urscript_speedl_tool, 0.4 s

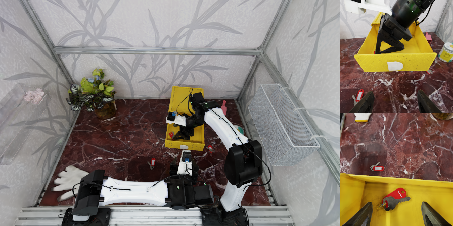R 41 699 449, -66 75 2, 3 0 100, 73. L 70 677 287, 9 35 93, 99 1 -10, 64. Camera 898, 1 78 63, 100 -1 0

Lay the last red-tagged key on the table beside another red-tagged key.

speedl(in_tool([-0.005, 0.000, 0.006, -0.01, 0.01, 0.00]), a=5) # right
rq_move(48) # right
speedl(in_tool([0.000, 0.000, 0.000, 0.00, 0.00, 0.00]), a=5) # left
rq_move(75) # left
